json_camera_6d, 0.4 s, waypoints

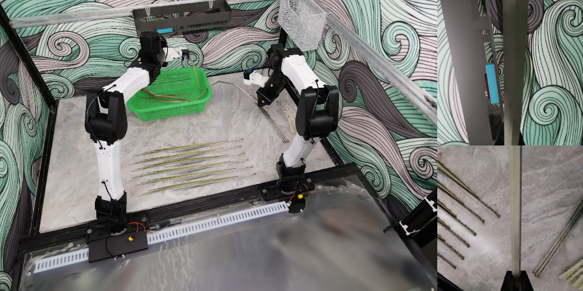R 162 -159 1116, -28 48 83, 60 -59 54, 6. L -222 -393 1142, 1 -64 77, -8 77 64, 2. Camera 929, 0 -66 -75
{"right": {"position": [0.162, -0.159, 1.116], "rotation": [-0.748, -0.653, 0.119, 0.599, -0.589, 0.543], "gripper": 0.006}, "left": {"position": [-0.222, -0.393, 1.142], "rotation": [0.997, 0.064, 0.042, -0.076, 0.768, 0.636], "gripper": 0.002}}

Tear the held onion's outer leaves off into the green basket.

{"right": {"position": [0.201, -0.152, 1.146], "rotation": [-0.593, -0.735, 0.329, 0.788, -0.445, 0.426], "gripper": 0.003}, "left": {"position": [-0.217, -0.364, 1.212], "rotation": [0.983, 0.052, 0.175, -0.135, 0.852, 0.505], "gripper": 0.001}}
